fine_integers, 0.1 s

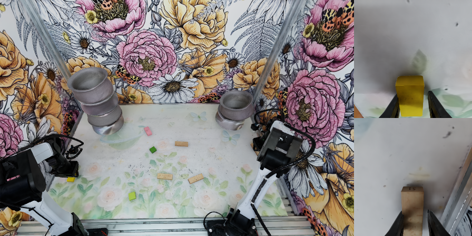R 372 -547 19, 17 3 -99, 20 -98 0, 33. L 274 424 16, 0 0 -100, -7 -100 0, 38. Camera -121 -67 862, 66 -4 -75, -6 -100 0
37212,-54707,1862,-30981,-3097,-2688,3294,27391,42381,1612,31350,-1164,-67,3840

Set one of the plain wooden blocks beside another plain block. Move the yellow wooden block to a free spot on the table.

37233,-54680,1870,-30963,-3111,-2709,1162,27394,42378,1611,31353,-1087,-67,1177
